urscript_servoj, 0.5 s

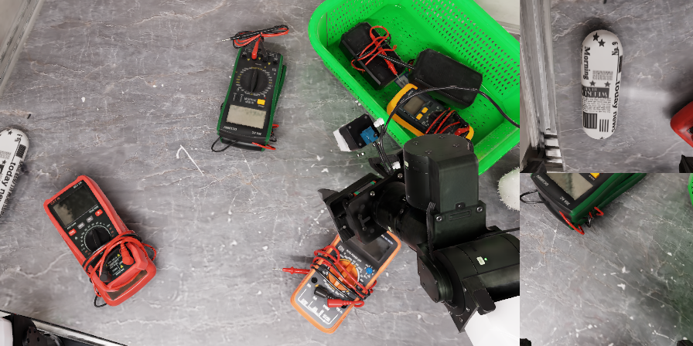R joints 28 89 64 -27 -12 -14, 347 -77 154, 44 48 -76, 73 -68 -1, 79. L joints 30 100 93 -82 -1 24, 278 470 167, 1 2 -100, 11 -99 -2, 78. Camera 153 3 750, 28 7 -96, 25 -97 0
servoj([0.4946, 1.5466, 1.1231, -0.4638, -0.2095, -0.2521]) # right
rq_move(28) # right
servoj([0.5292, 1.7484, 1.6213, -1.4327, -0.0161, 0.4214]) # left
rq_move(30) # left

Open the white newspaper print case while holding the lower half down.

rq_move(29) # right
servoj([0.5582, 1.8115, 1.6816, -1.4495, -0.0118, 0.5163]) # left
rq_move(32) # left
